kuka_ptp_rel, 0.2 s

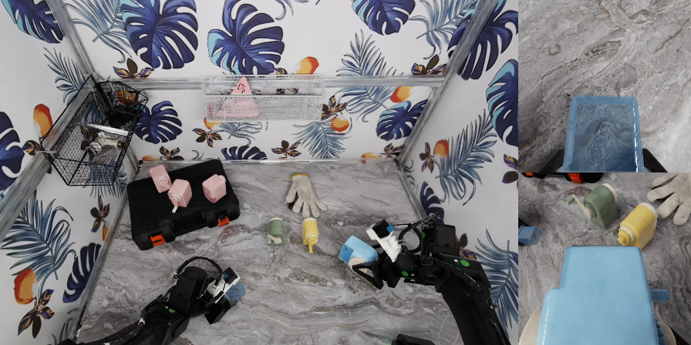R joints -13 54 44 -54 -47 -41, 221 -230 175, 45 64 -62, 69 -69 -22, 80. L joints -29 62 8 7 19 19, 191 143 16, 41 -58 -71, -81 -59 1, 54. Camera -96 56 872, 67 -1 -74, -2 -100 0

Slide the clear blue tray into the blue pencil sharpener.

R: GRIP(38.6)
L: PTP_REL {A1 0.00, A2 0.02, A3 -0.01, A4 0.03, A5 0.02, A6 0.06}
L: GRIP(12.8)
